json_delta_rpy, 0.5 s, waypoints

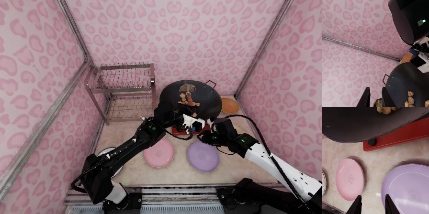R 264 -137 182, 51 44 -74, -3 -85 -53, 30. L 299 -90 387, 38 -93 -3, -32 -10 -94, 18. Camera -96 80 871, 66 0 -75, -3 -100 -3

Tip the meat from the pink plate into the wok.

{"right": {"position": {"x": 9.7, "y": -41.5, "z": 20.8}, "rotation": {"roll": -3.4, "pitch": -8.8, "yaw": 9.5}, "grip": 0.33}, "left": {"position": {"x": -32.6, "y": -34.9, "z": -44.8}, "rotation": {"roll": -0.9, "pitch": 8.8, "yaw": 3.0}, "grip": 0.00}}
